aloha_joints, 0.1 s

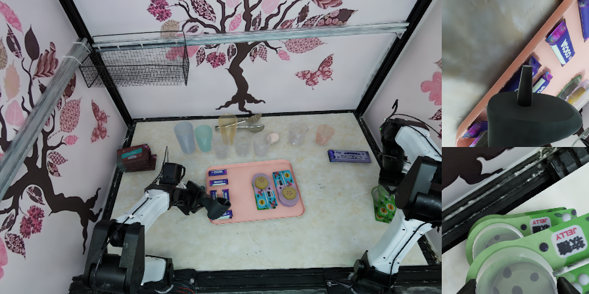R joints -18 113 92 -77 25 102, 299 -478 110, -26 -35 -90, -87 50 6, 64. L joints -8 78 36 -25 33 -64, 261 187 66, 27 -56 -78, 69 -45 57, 33. Camera -120 76 886, 60 5 -79, 2 -100 -5
[-0.141, 1.361, 0.636, -0.443, 0.573, -1.113, 0.36, -0.318, 1.971, 1.597, -1.347, 0.432, 1.782, 0.70]

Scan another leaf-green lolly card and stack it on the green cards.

[-0.141, 1.361, 0.636, -0.443, 0.573, -1.113, 0.00, -0.327, 2.002, 1.631, -1.365, 0.447, 1.834, 0.59]
